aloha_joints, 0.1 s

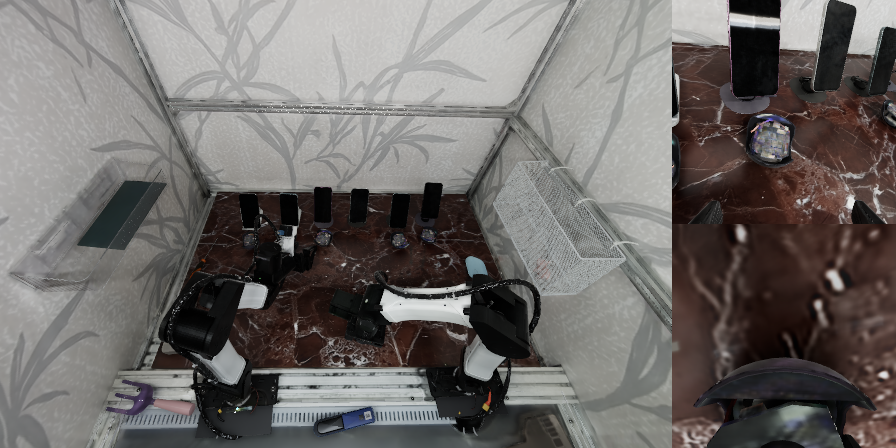R joints 66 100 61 -50 0 82, 119 -34 26, 0 1 -100, -26 -96 -1, 57. L joints -16 94 29 46 16 -14, 388 137 107, 79 -53 -32, -44 -84 32, 72. Camera -122 76 854, 63 -5 -78, -4 -100 3
[-0.285, 1.643, 0.509, 0.799, 0.283, -0.246, 0.76, 1.155, 1.746, 1.059, -0.875, 0.004, 1.423, 0.60]

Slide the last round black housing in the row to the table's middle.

[-0.209, 1.549, 0.484, 0.645, 0.508, -0.427, 0.76, 1.048, 1.807, 1.167, -0.908, 0.004, 1.135, 0.54]
